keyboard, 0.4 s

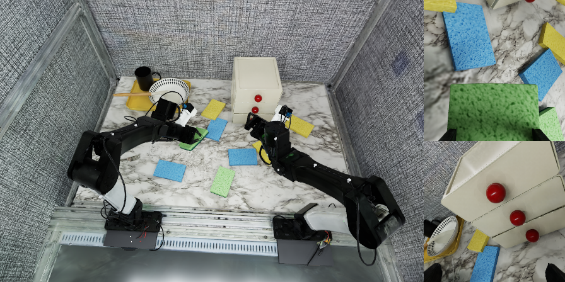R 178 704 539, -14 30 94, 81 59 -7, 91. L -68 794 529, 66 70 26, 70 -46 -54, 57. Camera 900, 0 84 54, 100 0 0

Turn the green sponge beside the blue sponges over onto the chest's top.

R> a17 r23 s25 i3 e2 j16 L> d35 r36 w17 k8 q4 l13 x41
